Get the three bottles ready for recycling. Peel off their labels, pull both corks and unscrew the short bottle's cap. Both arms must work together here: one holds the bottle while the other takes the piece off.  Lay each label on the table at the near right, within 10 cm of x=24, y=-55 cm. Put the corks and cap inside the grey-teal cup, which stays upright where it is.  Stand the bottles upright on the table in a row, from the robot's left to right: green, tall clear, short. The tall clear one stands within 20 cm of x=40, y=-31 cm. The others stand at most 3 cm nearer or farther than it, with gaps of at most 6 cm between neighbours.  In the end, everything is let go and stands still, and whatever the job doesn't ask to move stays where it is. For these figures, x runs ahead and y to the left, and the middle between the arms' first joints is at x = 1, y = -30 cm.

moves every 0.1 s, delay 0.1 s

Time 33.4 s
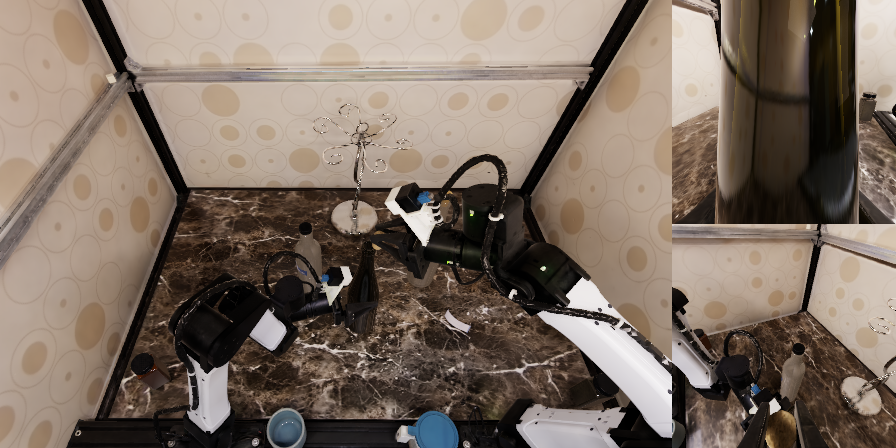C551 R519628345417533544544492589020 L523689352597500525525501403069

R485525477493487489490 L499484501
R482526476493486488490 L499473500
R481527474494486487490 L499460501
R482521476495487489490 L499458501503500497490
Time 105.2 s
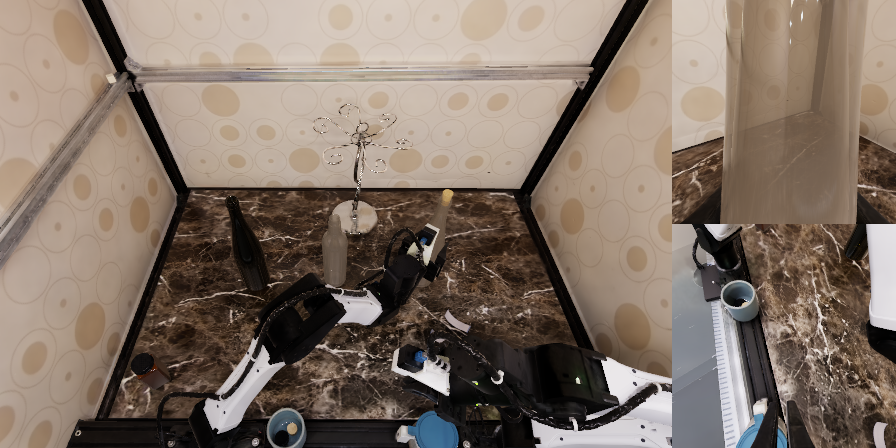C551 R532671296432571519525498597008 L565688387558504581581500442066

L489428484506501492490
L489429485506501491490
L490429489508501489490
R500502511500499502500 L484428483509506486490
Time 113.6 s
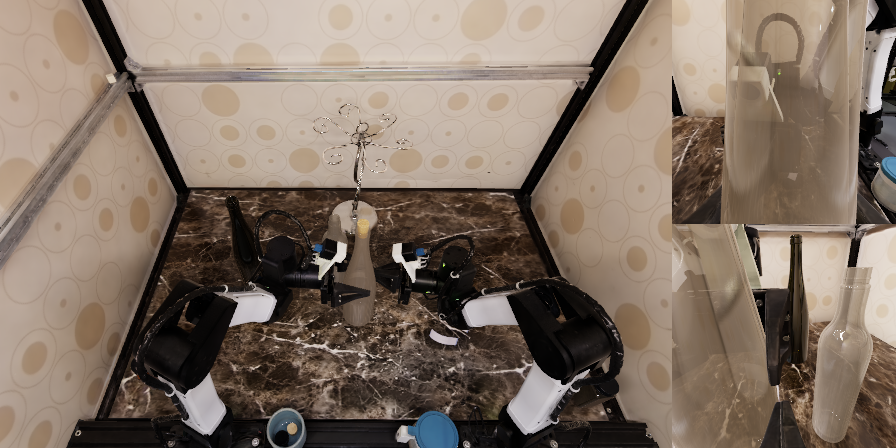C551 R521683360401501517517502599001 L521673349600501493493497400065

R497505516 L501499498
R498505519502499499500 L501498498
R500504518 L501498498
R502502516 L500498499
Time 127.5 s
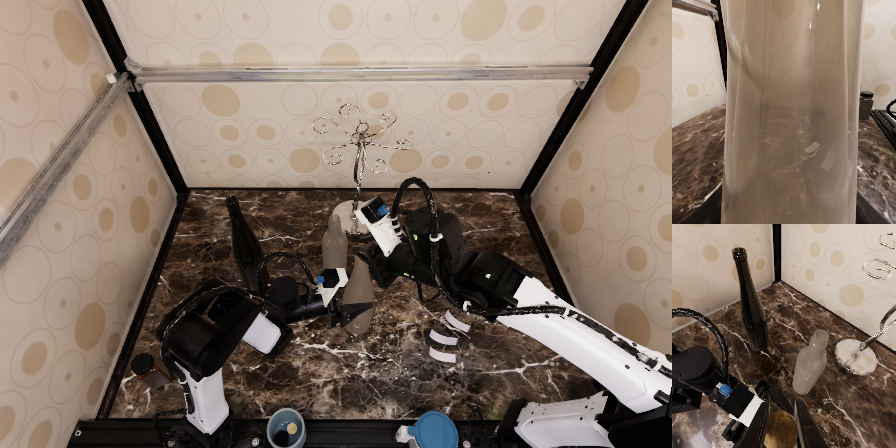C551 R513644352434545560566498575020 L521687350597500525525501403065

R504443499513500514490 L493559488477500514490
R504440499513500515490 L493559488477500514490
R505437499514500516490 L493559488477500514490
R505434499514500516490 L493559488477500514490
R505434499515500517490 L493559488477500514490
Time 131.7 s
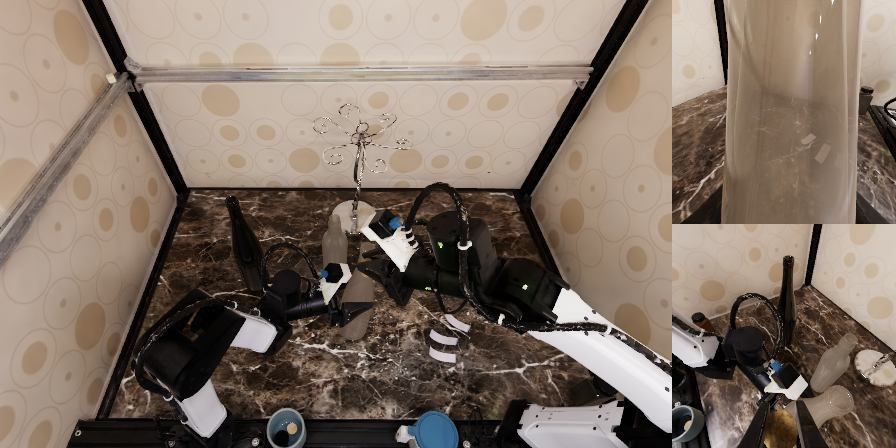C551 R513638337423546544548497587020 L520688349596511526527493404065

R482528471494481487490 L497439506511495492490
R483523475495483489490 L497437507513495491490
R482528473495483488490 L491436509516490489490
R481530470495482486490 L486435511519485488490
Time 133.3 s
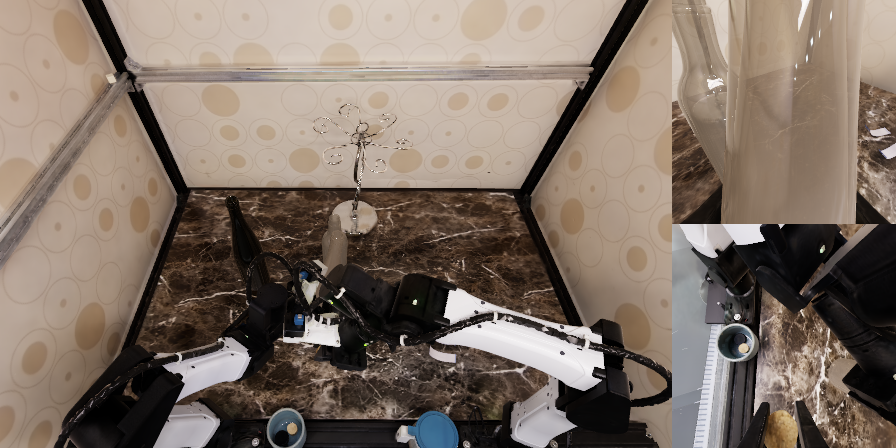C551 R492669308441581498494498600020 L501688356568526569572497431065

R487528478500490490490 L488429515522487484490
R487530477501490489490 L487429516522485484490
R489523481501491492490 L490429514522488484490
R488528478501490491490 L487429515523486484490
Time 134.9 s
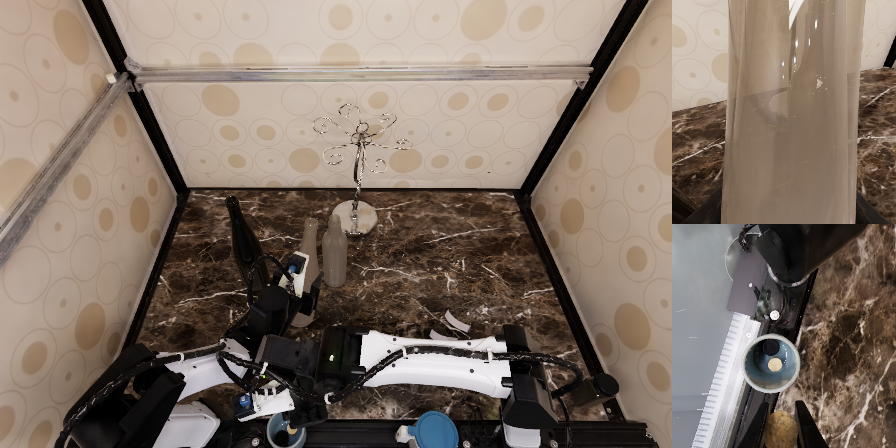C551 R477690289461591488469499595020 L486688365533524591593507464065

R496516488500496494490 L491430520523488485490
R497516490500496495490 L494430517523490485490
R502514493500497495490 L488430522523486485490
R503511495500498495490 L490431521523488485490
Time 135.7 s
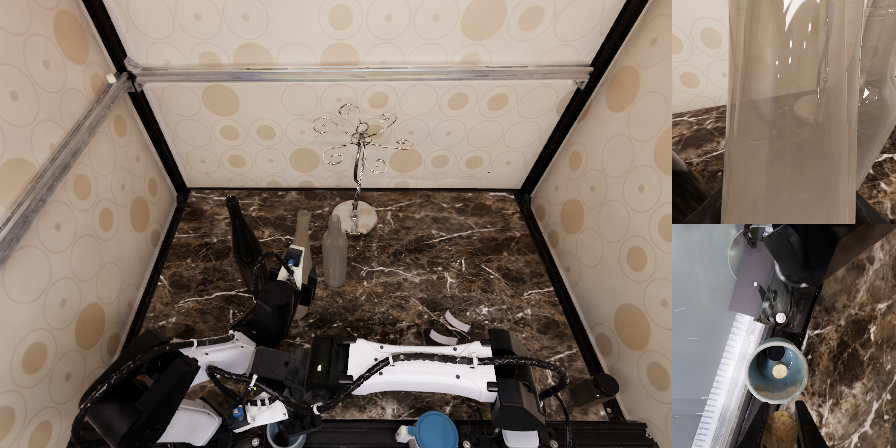C551 R476694287464593488466499594020 L481688371516523596598510481065

R502502497 L488435525524488486490
R501501498 L485438535524486486490
L487438533524487486490
L490446530522491486490
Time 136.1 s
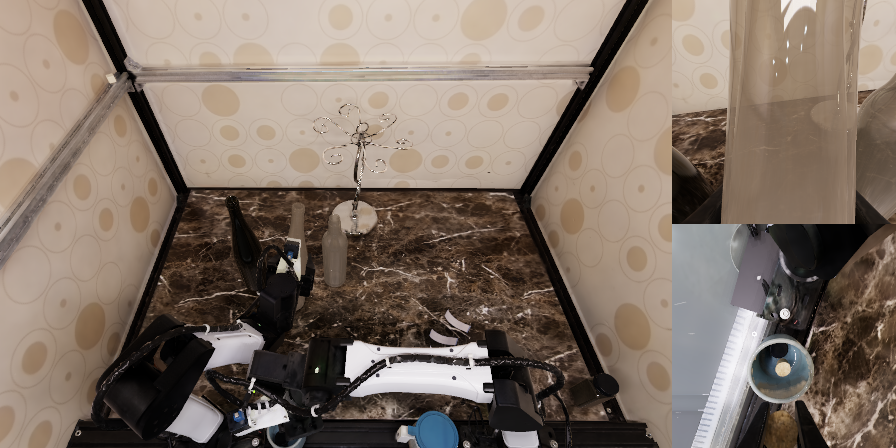C551 R477695286466593488465500594020 L477688378506520598599511491065

L495452525521495487490
L498455525521496487490
L499462519519498488490
L501467512518499489490
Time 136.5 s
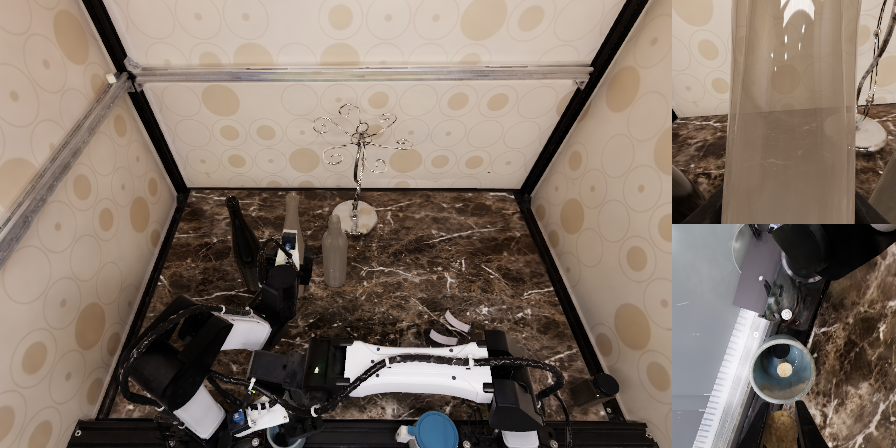C551 R476695286466593487465500594020 L475687384501515599600509498065

L500471508516499490490
L500474506514499491490
L500476505512500492490
L499480504511500493490
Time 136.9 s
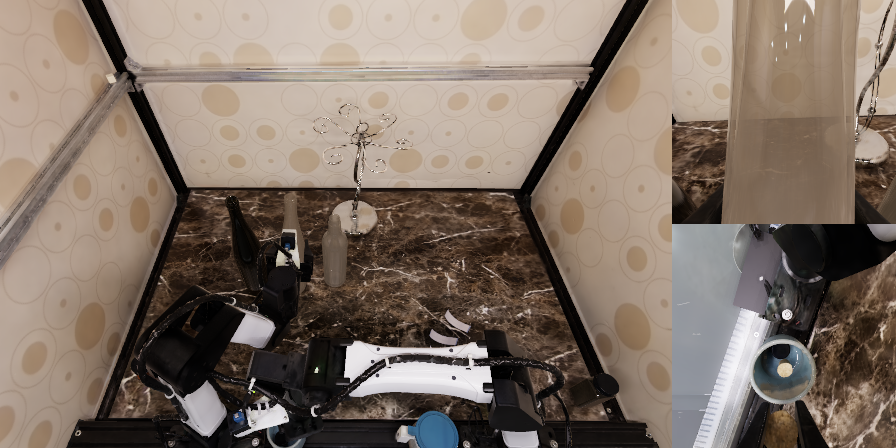C551 R476695286466593487465501594020 L475687385500510600600506499065

L499483503510500493490
L499486502509500494490
L499487502508500494490
L499487502507500495490
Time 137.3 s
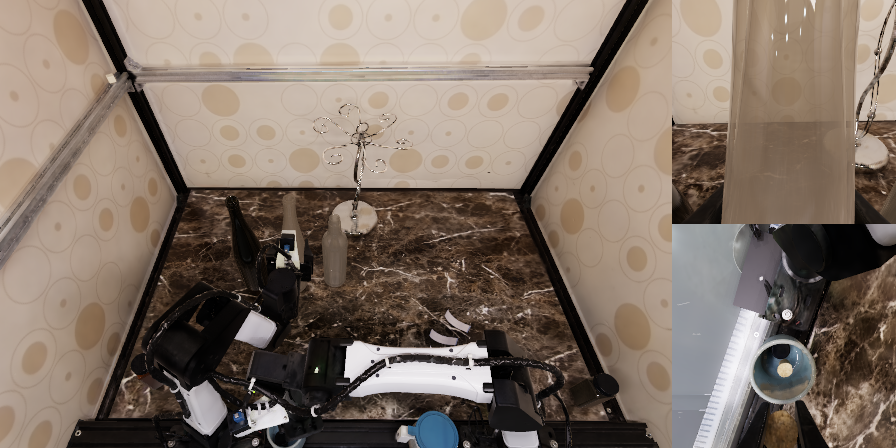C551 R476695286466593487465501594020 L475687386500507600600504499065

L499487502506500495490
L499487502506500496490
L499487501506500496490
L499487501506500496490
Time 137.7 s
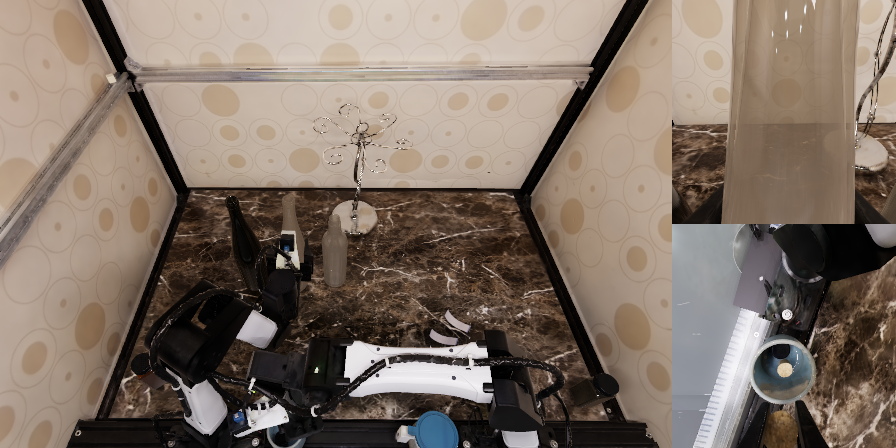C551 R476695286466593487465501594020 L475687386500505600600504500065

L499487501505500496490
L499487502505500496490
L500487502505500496490
L500487501505500497490
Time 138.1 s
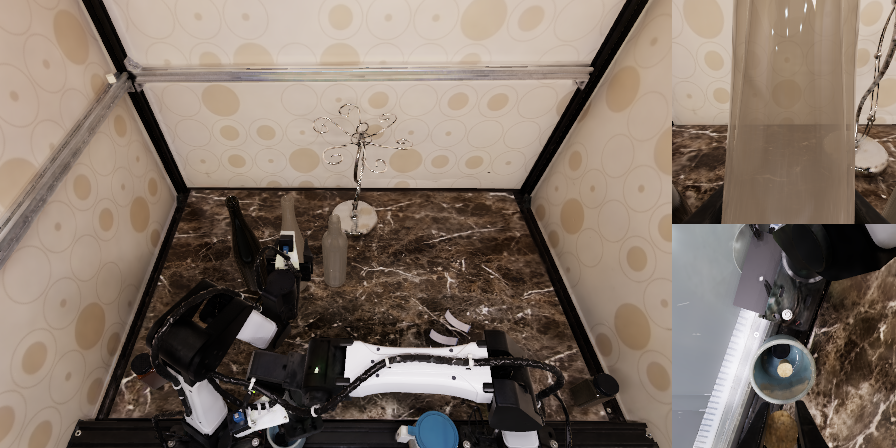C551 R476695286466593487465501594020 L475687386500505600600503500065

L501487501504500497490
L501488501504500497490
L501488501504500498490
L501488501504500498490
L501488501504500498490
L501488501504500498490
L501488501504500498490
L501489501504500498490
L501489501504500498490
L501489501504500498490
L501489501504500498490
L501490501503500498490
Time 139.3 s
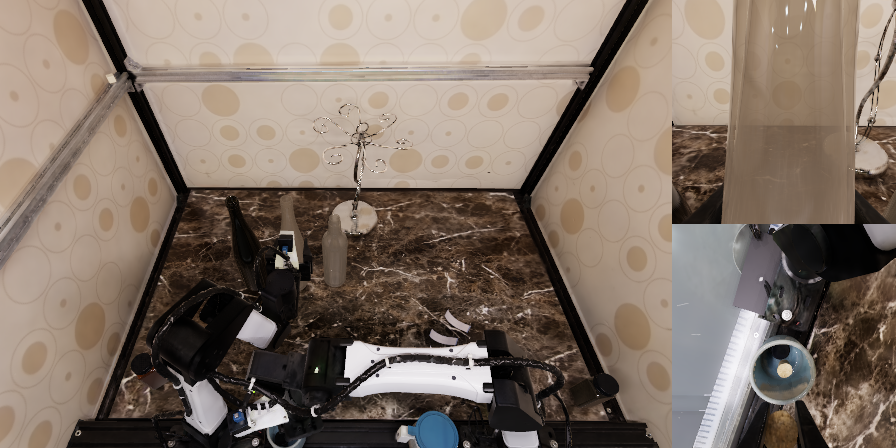C551 R476695286466593487465500594020 L475687386500504600600502500065

L501492501
L501494501
L500495500
L500496500
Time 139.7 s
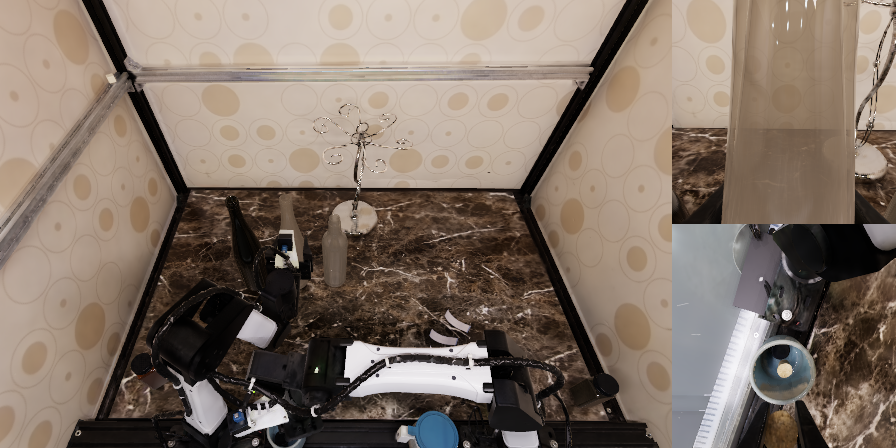C551 R476695286466593487465500594020 L475686386500502600600501500065

L500497500
L500497500
R495510498 L500501500
R490519496 L500505500
R489529495 L500509500
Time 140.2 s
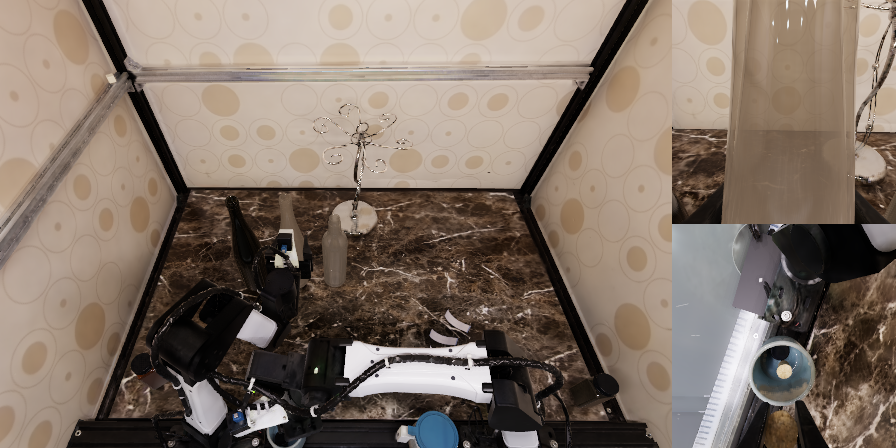C551 R476696286466593487465500594020 L475685386500501600600501500065

R490534494 L500514500
R495533496 L500517500
R497530499 L500519500497500502490
R499526500 L500517499497500502490
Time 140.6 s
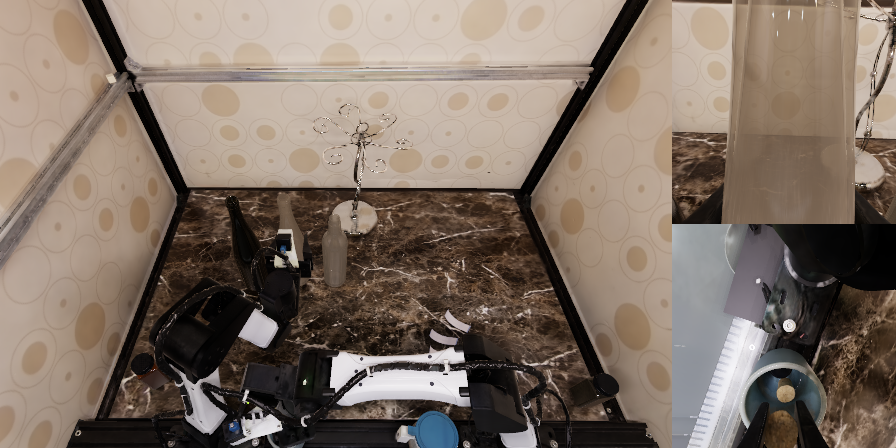C551 R473705284467593486464501593020 L475684386500498600600499500065

R499524500 L500515499497500502490
R499517500 L500516499496500502530
R500511500 L500517499496500502530
R501506500 L500517499496500502525
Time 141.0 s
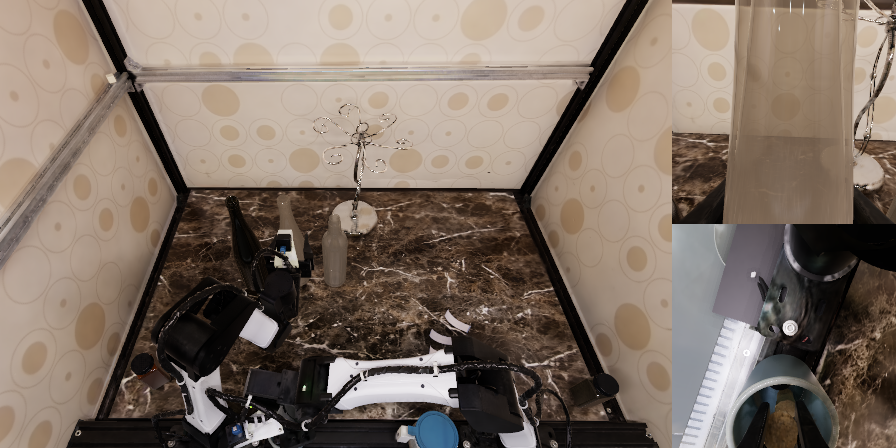C551 R472711284466593486464500593020 L475682386500495600600497500081

R502504500 L500528499491500505500
R504505500 L500534499488500507500
R505505500 L499530499489500506500
R504504500500501498514 L499526499490500505500
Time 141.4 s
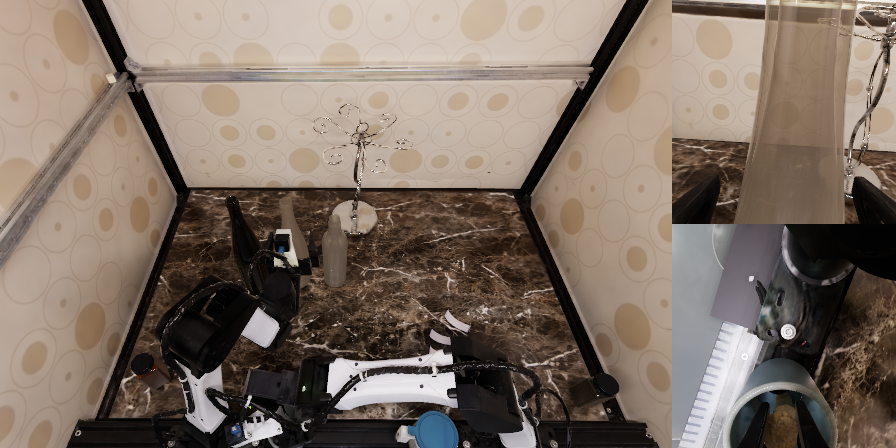C551 R472711284465593486464500593020 L475682387500493600600496500094

R502502500501501499509 L499522499491500505500
R501501500501501500507 L500516499494500503500
L500509499496500502500
L500503500
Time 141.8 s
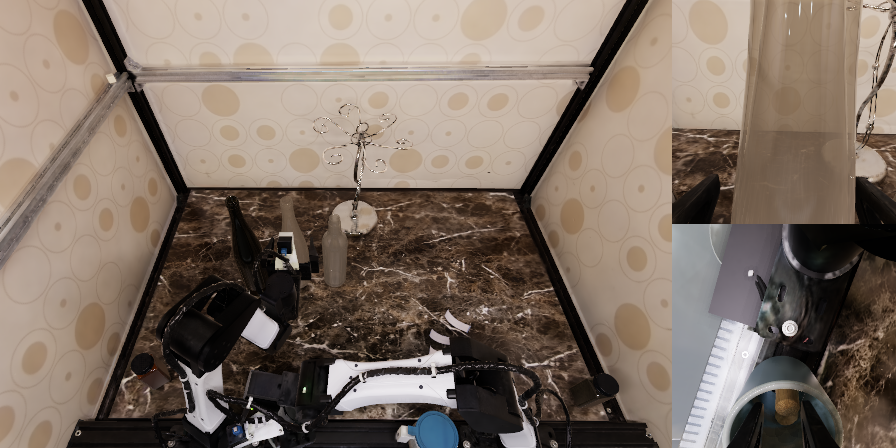C551 R473713284466593487465500594029 L475687386500500600600500500094

R500498501
R499497501 L499497500
R499497501 L500496500
R499497500 L500495500
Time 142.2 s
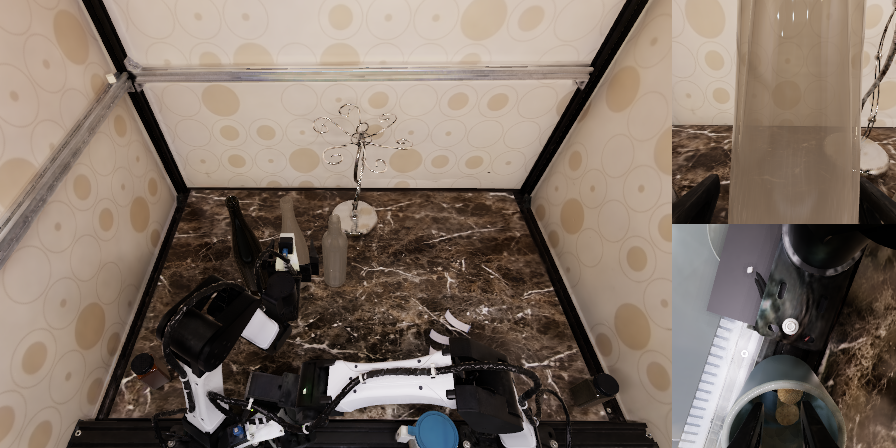C551 R473713284467593487465500594029 L475689386500503600600501500094

R499492500 L500493494
R499487500 L500490488
R499472500 L499484476
R499458500 L501477467
R503447505499501503500 L501475463
R511445509498501504500 L500478464
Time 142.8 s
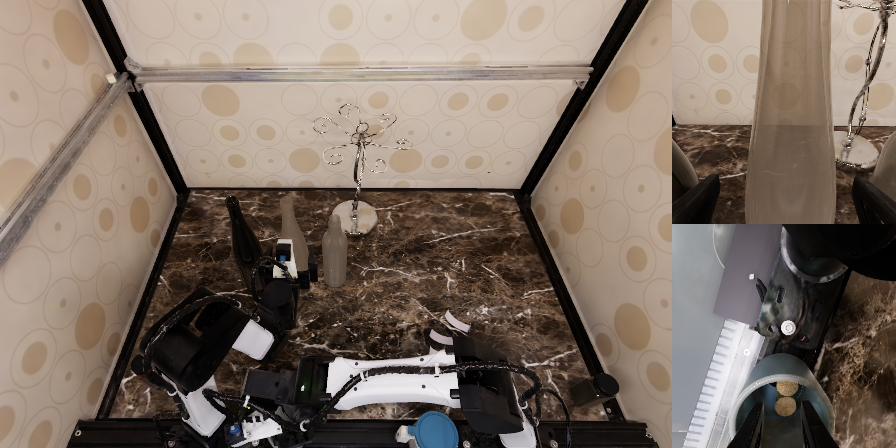C551 R472708285466593488465500594029 L475685378502502600600500498094

R515456509498501503500 L498487475
R518466515497502507500 L497495483
R519477520496503509500 L497500490498498502500
R522484521496503509500 L498501491498499502500
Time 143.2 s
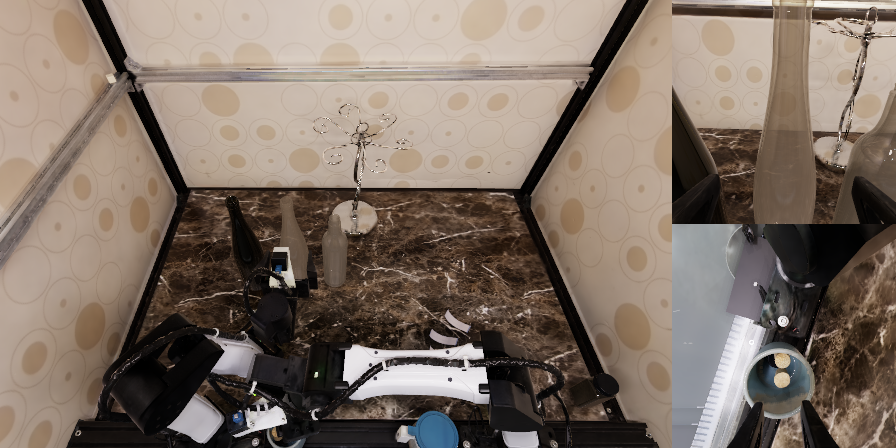C551 R476698287463592488467499595029 L475679370501500600600499499094

R515485519497502510500 L499499491
R507484513497500511500 L499497493
R504485509497499510500 L500498495
R503486508498499509500 L500499497
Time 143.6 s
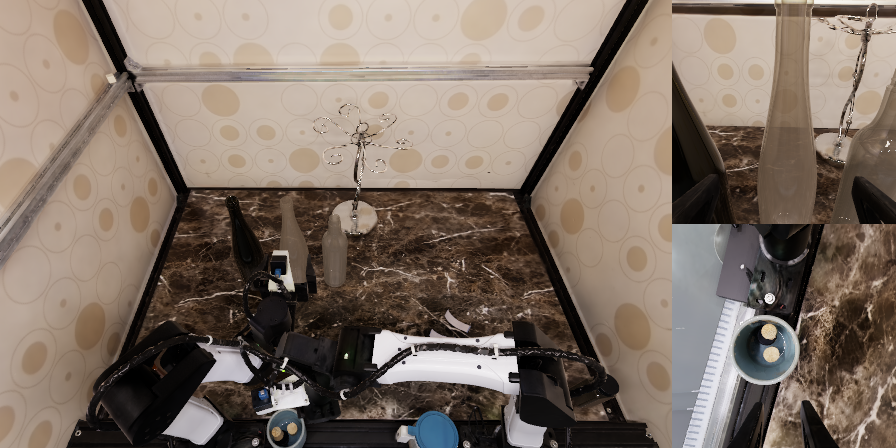C551 R483696293458590487472500596029 L475679368501501600600500499094

R503487507498499509500 L500499498
R503488507498499508500
R503487507499499508500 L500498498
R502487508499499508500 L500499499
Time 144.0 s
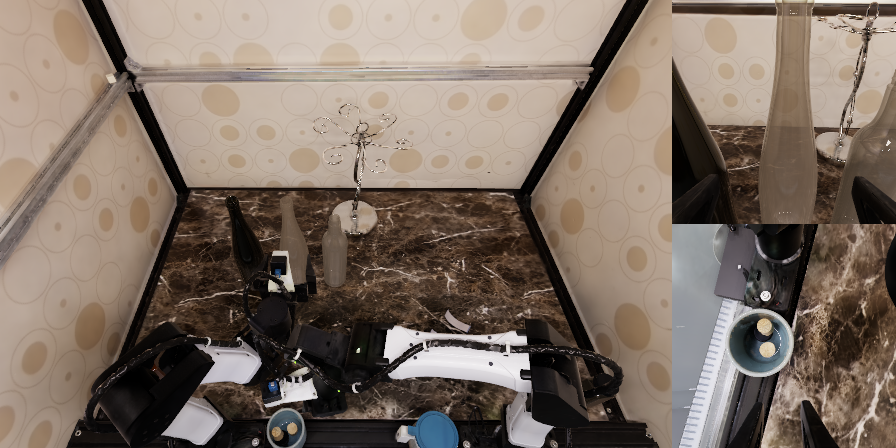C551 R485696295454588487474501596029 L474679368501501600600500499094

R502487506499499507500 L501499499
R501488504499499506500 L501500500
R499489502499498505500
R499490501499498505500
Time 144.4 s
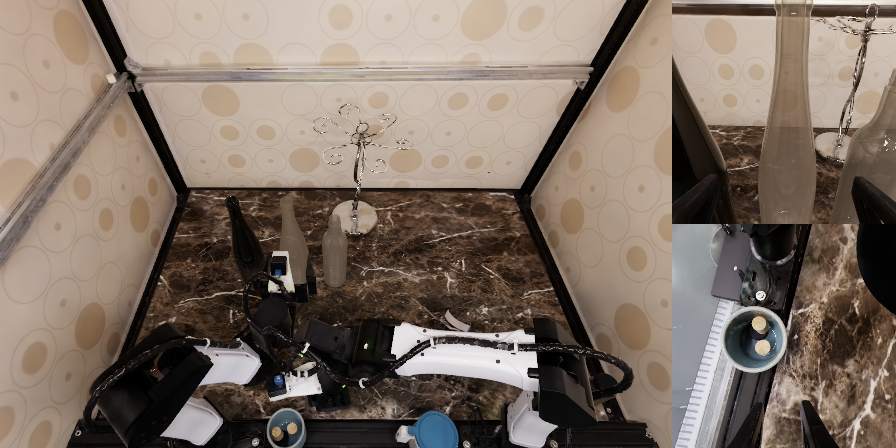C551 R486695297451586487475500597029 L475679367501501600600500499094

R499490501499498504500
R499490502499498504500
R499490501500498504500
R499492500500499503500
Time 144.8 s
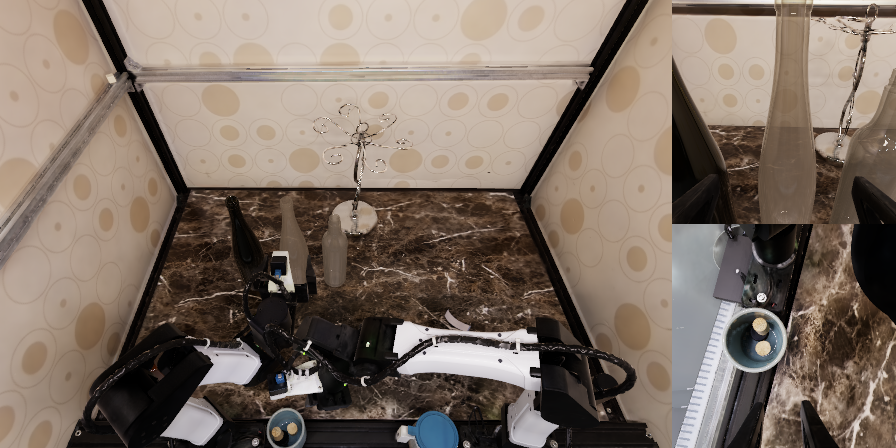C551 R486694297450585486474500597029 L475679367501501600600500499094

R499496499
hold
R500502500
R500502500
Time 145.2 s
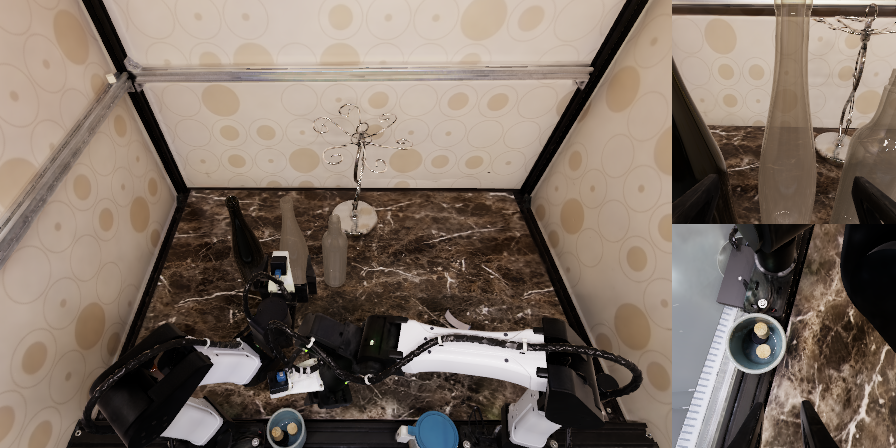C551 R486692297448584486473500596029 L475679367501501600600500499094

R500502500
R500502500
R500502500
R500502500
R500502500
R500502500
R500502500
hold
R500502501
R500502501
R500502501
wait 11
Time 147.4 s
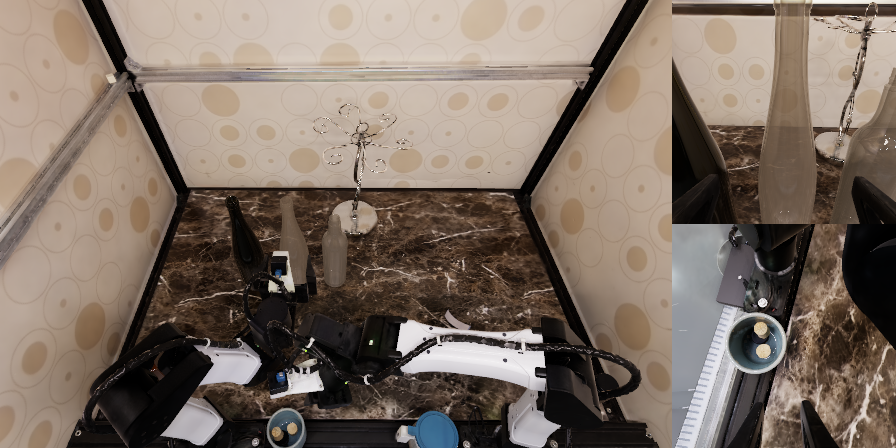C551 R486693297448584485473500596029 L475679367501501600600500499094

hold
hold
hold
hold
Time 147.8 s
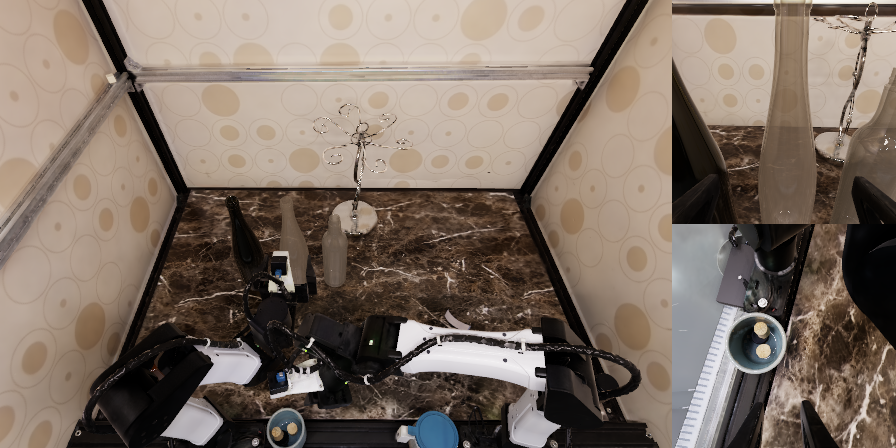C551 R486693297448584485473500596029 L475679367501501600600500499094

done
